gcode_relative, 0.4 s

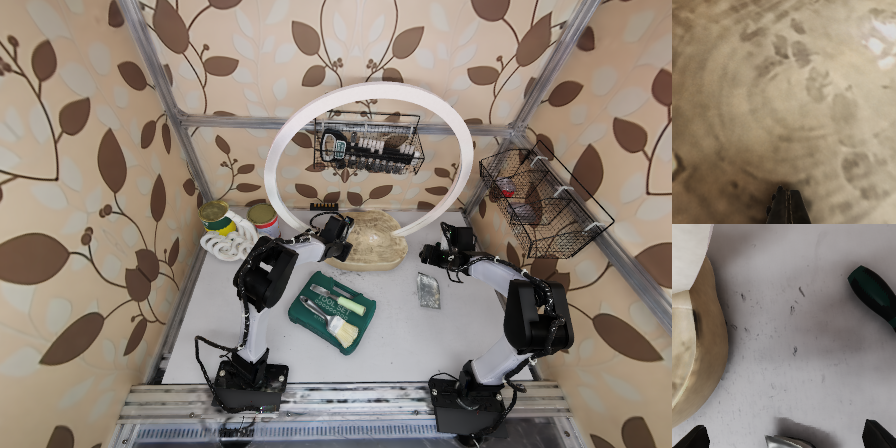R 415 -256 92, 59 14 -80, -5 -98 -21, 86. L 438 72 75, 57 -32 -76, -48 -88 0, 0. Camera -176 90 909, 66 1 -75, 7 -100 4

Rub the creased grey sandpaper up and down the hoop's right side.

T1 G91 G1 X26.4 Y-4.3 Z41.5 A10.0 B-23.7 C-6.5 S82.0
T2 G91 G1 X0.1 Y-0.6 Z0.0
